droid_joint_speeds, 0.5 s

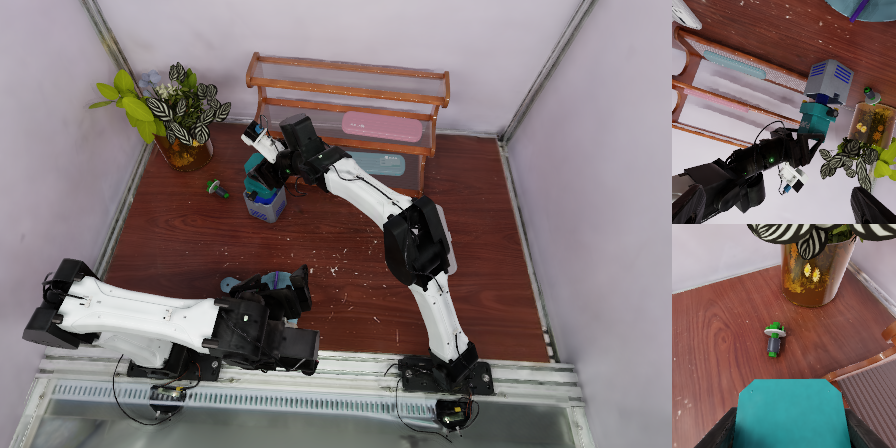R joints 43 128 113 -20 -21 -14, 432 154 185, 34 77 -54, 92 -40 0, 58. L joints -93 79 68 -76 -60 72, 130 64 229, 86 -7 -50, -9 95 -30, 88. Camera -135 -40 883, 51 0 -86, 4 -100 2

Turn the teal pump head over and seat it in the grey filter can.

[0.00, 0.00, -0.02, 0.02, 0.00, 0.00, 0.82, 0.00, 0.00, 0.00, 0.00, 0.00, 0.00, 0.08]
